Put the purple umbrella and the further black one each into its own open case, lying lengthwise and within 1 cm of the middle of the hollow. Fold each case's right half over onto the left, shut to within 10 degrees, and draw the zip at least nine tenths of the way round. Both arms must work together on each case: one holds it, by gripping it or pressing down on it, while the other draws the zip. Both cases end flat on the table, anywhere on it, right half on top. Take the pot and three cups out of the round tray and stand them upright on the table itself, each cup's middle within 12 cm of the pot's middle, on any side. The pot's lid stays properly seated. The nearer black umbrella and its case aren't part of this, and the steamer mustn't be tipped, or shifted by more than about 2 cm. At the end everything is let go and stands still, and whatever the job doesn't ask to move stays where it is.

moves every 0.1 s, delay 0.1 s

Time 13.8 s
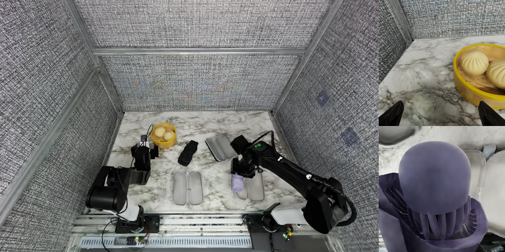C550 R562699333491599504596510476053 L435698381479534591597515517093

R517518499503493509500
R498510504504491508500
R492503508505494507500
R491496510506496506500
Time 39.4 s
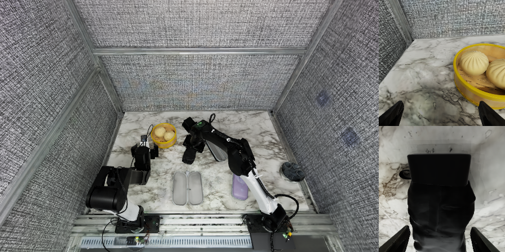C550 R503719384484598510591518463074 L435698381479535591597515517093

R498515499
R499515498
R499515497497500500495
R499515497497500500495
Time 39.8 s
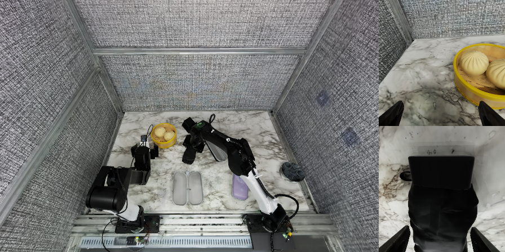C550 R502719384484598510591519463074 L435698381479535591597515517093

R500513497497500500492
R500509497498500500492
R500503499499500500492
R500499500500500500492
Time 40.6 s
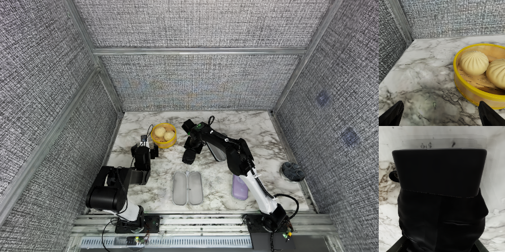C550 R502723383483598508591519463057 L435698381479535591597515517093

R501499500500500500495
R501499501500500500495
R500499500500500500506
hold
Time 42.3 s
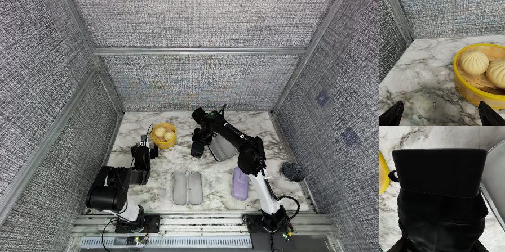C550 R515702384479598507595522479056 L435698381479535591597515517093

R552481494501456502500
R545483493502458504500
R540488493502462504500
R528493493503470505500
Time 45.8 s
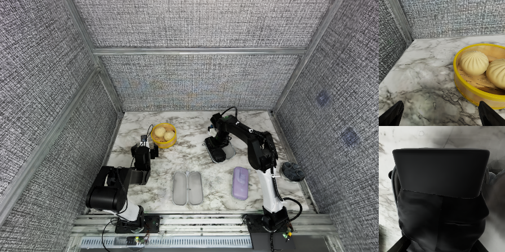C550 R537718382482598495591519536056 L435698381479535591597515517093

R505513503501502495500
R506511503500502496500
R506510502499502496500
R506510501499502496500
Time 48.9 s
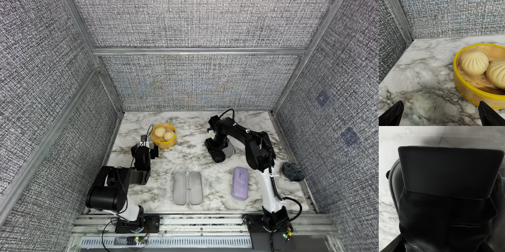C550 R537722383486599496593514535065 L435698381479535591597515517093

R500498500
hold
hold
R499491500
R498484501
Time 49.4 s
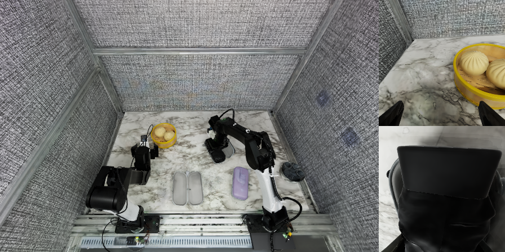C550 R538722383487599496593514535064 L435698381479535591597515517093

R498469503
R497454505
R505434507504500500495
R514424505504499499495
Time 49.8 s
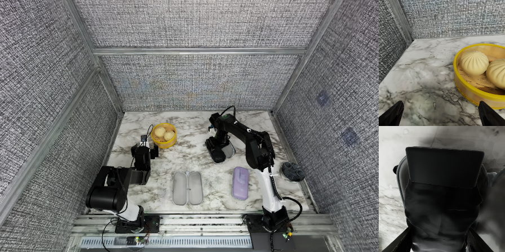C550 R539716384489599493593513533063 L435698381479535591597515517093

R524434504504499496492
R530447504504499494492
R521467499503498495492
R509478497502498498492
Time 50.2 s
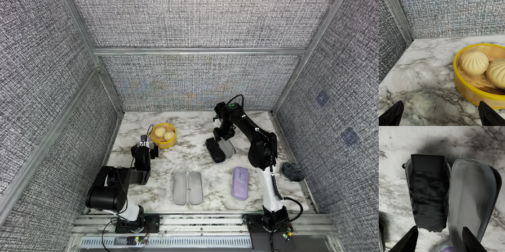C550 R547701387493600496594508532053 L435698381479535591597515517093

R498483498503497500492
R493483500504497502492
R492483503505498503494
R491483504506498503500
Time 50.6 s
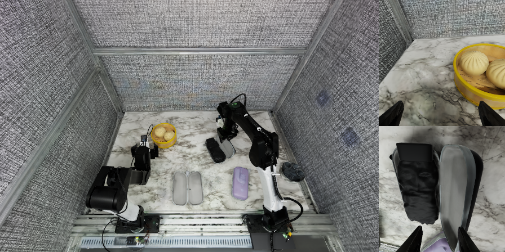C550 R551700386497600493594505533042 L435698381479535591597515517093

R491485503505498503500
R493487502504499503500
R495488502504499502500
R498490502503500502500
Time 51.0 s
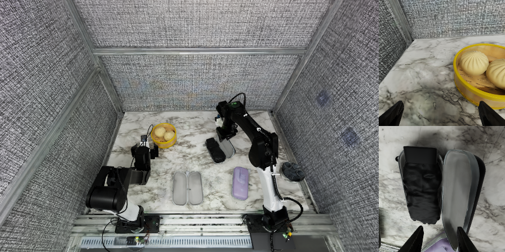C550 R549698386496600495594505534041 L435698381479535591597515517093

R498492502503500502500
R498496502
R499499501
R499502500
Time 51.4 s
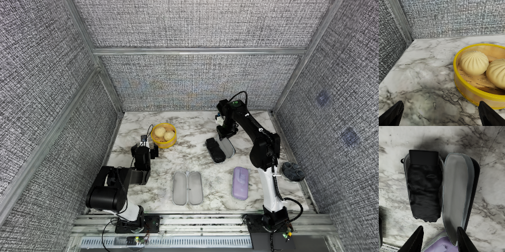C550 R549695387495600499594505535041 L435698381479535591597515517093

R499503500
R500503499
R500503499
R501503499
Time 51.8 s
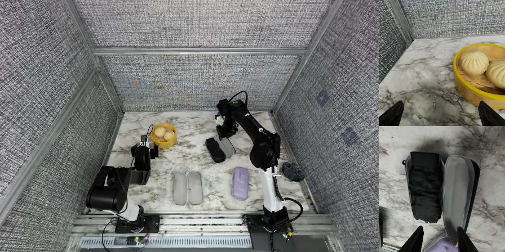C550 R548695387494600499594506535041 L435698381479535591597515517093

R501503499
R501503498
R501503499
R501502499
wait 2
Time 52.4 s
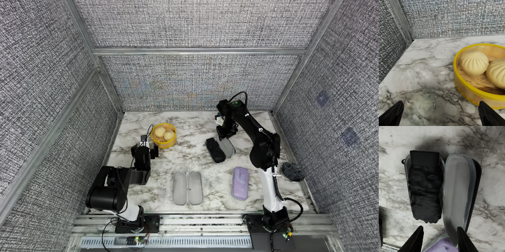C550 R549696387494600498594506535041 L435698381479535591597515517093

R511499503500500504495 L511499497497504499491
R522498507499501508495 L523499494493508499491
R541496512499501517492 L543496489487515498477
R557492519501501524492 L560494487483521496482
R549509517499500523492 L569497483479524495473
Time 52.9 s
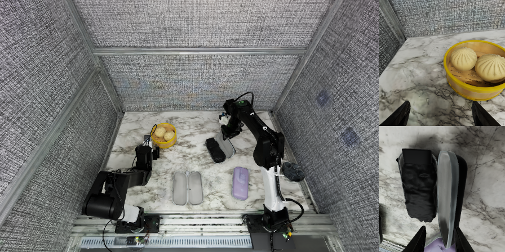C550 R557697389485599496593516532033 L443696379487539591599515508072

R530527513497497520492 L570506478474525496481
R504548505494494515492 L569513473471526497472
R487566501491493512492 L568514471470526497482
R487566499490495509492 L556511473474522498482
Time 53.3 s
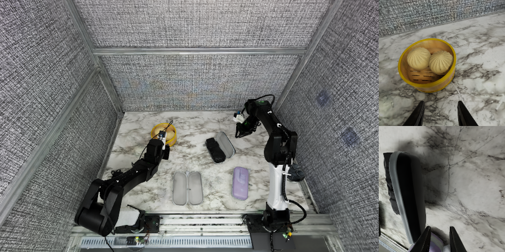C550 R570702393468594495590532529022 L466692376513555582597510478037

R492556501493497507492 L545512475477518498490
R491532501497499505492 L525515480483511500494
R489517500499499504494 L512514485488505500500
R483504496499500503495 L504510490492502500500
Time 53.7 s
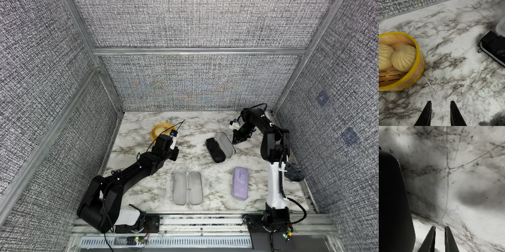C550 R568717392463592487587539529010 L479693371527568569592504461023

R476495493498500502495 L503505495495501499500
R471486490498500501495 L503502497496501499500
R469476490500501500500 L503501498
R472471489501502497500 L503500499
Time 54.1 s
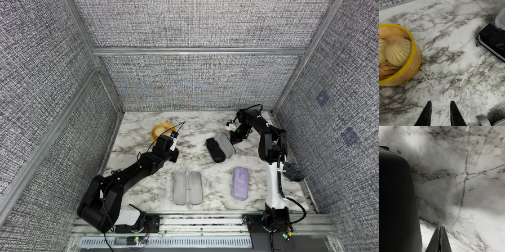C550 R562717391463592486586540531000 L479695370527571565591502459023

R475470488501503495500
R478476488501503491500
R480483487501503488506
R477491486502504486500
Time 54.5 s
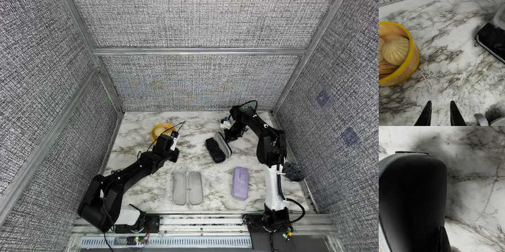C550 R553709389467594490588535533000 L480695369528572564591501459023

R474496485503504484500
R472504486504504483500
R472510489506505481500
R477517493507505482500
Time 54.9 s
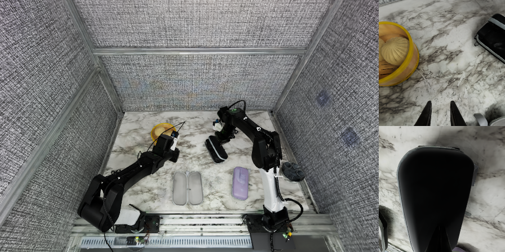C550 R542708383481598492591521536000 L480695369528572564591500459023

R483521496507506483500
R492521501506506486500
R498520504505506488500
R503518505503505491500
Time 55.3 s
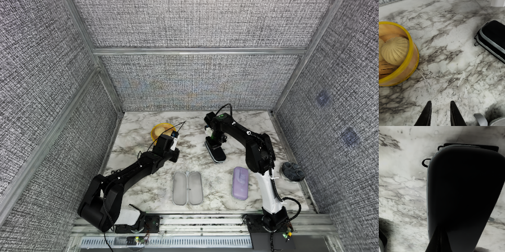C550 R534711380493600499593507536000 L480695369528572564591500459023

R505518503501504493500
R506517502499504494500
R505516501499503495500
R504515500499502496500
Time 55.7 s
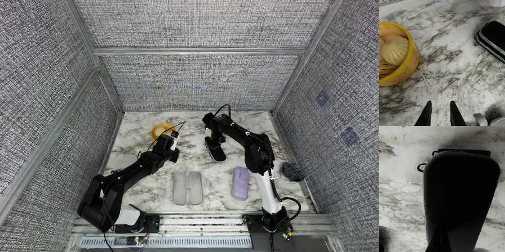C550 R534712381497600502594502534000 L480695369528572564591500459023

R503514500499502496500
R503513499498501497500
R502509499
R501506500
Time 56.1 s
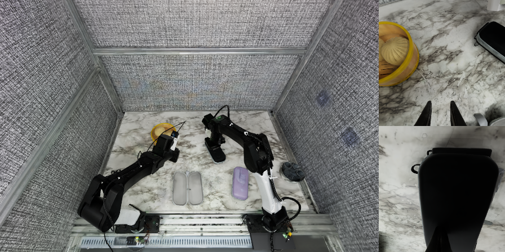C550 R535714381499600501594501533000 L480695369528572564591500459023

R502505500
R501505500
R501505500
R501505500
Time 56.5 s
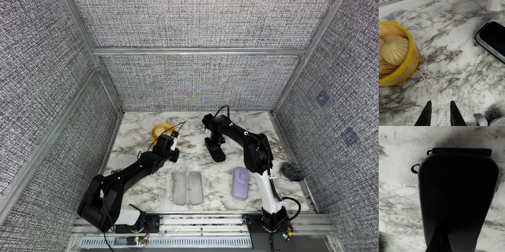C550 R535714381499600501595500533000 L480695369528572564591500459023

R502505499
R502505500
R502505500
R502505499
R502505499
R502495499
R502486499
R501478515502500500540
R500470531505500501540
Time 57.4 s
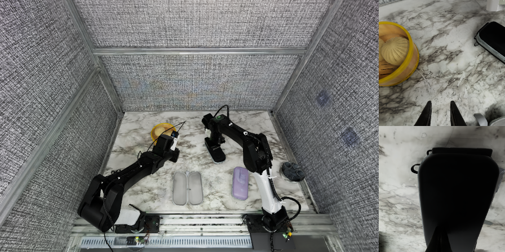C550 R535714381500600500595500533008 L480695369528572564591500459023

R498470537507500502540
R501471533507500503540
R505477515503499502540
R505482504501498501527
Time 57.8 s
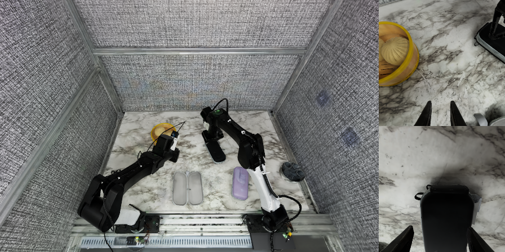C550 R533710393499600507595499531073 L480695369528572564591500459023

R503483498500498501511
R501482499
R500482501502498502500
R499482501503498502500
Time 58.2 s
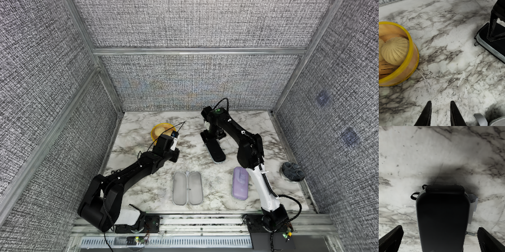C550 R534711393500600505595498532091 L480695369528572564591500459023

R499483502503499502500
R499485501502500502500
R499485501502500502500
R499488501502500502500
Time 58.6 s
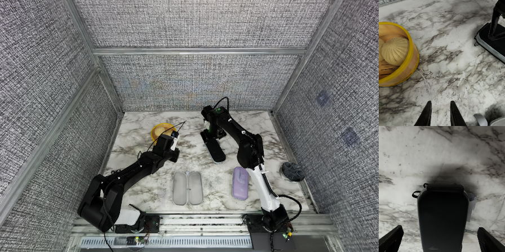C550 R534709393500600505594498533091 L480695369528572564591500459023

R500492500
R500493500
R500495500
hold
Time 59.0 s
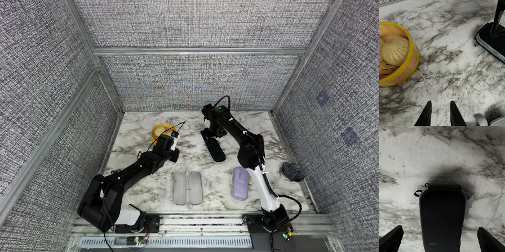C550 R534706394499600507594499533091 L480695369528572564591500459023

R500502499
R500503499
R500503499
R500503499
R500502500
hold
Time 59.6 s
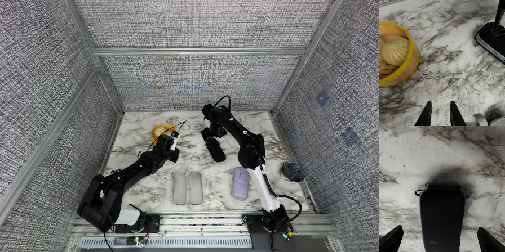C550 R534706393499600507594499533091 L480695369528572564591500459023

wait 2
R500507502
R500513503
R500521504
R500525505
R498524506
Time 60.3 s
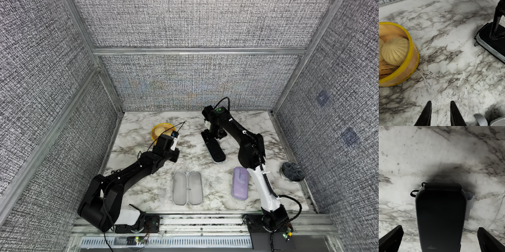C550 R535710393500600505595498532091 L480695369528572564591500459023

R497523506
R496520507
R496521506501499501500
R497519505
